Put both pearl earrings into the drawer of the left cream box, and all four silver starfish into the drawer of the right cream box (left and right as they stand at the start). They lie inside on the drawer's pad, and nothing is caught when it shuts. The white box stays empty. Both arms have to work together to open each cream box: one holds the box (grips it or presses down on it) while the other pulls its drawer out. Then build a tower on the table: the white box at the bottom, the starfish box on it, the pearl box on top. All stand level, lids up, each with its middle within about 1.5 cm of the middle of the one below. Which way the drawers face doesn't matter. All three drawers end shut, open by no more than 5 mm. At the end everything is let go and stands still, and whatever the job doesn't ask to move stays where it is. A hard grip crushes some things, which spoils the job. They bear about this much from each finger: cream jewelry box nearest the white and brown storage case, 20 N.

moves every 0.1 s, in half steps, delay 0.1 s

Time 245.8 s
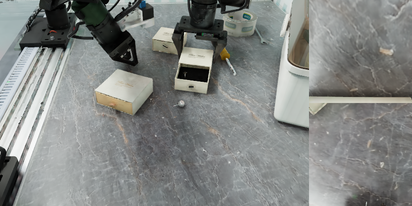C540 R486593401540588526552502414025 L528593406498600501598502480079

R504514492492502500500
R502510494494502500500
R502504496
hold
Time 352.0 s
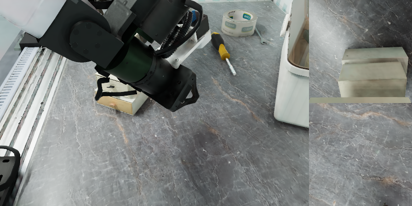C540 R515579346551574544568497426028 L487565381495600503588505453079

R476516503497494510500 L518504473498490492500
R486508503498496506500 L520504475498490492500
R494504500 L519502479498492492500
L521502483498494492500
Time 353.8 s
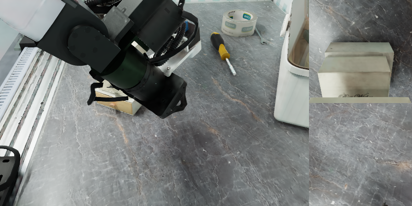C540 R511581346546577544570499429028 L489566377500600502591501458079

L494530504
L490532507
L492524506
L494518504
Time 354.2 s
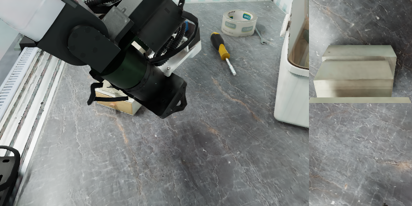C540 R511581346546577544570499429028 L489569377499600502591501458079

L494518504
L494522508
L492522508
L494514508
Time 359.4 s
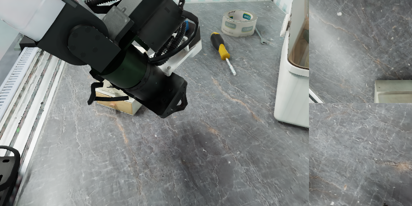C540 R512581346546577544570499428028 L483555410499600501590501457091

hold
hold
hold
hold
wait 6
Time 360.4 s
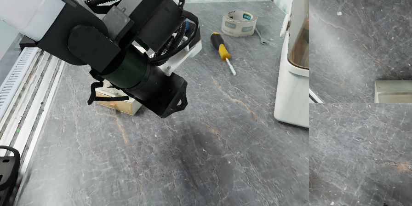C540 R512581346546577544570499428028 L483555410499600501590501457091

hold
hold
hold
hold
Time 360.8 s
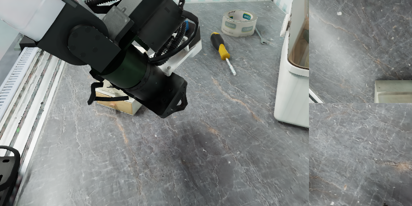C540 R512581346546577544570499428028 L483555410499600501590501457091

done
